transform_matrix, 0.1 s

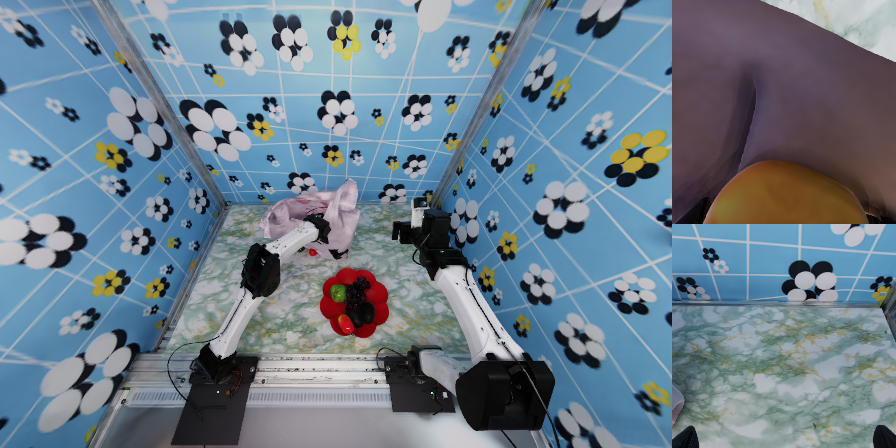R 396 -304 254, 86 1 -50, 1 -100 0, 92. L 434 -69 31, 9 -41 -91, -87 -47 13, 84. Camera -47 -53 799, 64 0 -77, 0 -100 0
right matrix: 0.502 0.009 0.865 0.396 0.005 -1.000 0.008 -0.304 0.865 0.001 -0.502 0.254; gripper: 0.092
left matrix: 0.482 -0.871 0.090 0.434 -0.780 -0.474 -0.408 -0.069 0.399 0.127 -0.908 0.031; gripper: 0.084

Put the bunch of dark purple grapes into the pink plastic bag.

right matrix: 0.502 0.009 0.865 0.396 0.005 -1.000 0.007 -0.304 0.865 0.001 -0.502 0.254
left matrix: 0.460 -0.874 0.155 0.437 -0.750 -0.476 -0.460 -0.070 0.476 0.096 -0.874 0.092; gripper: 0.085
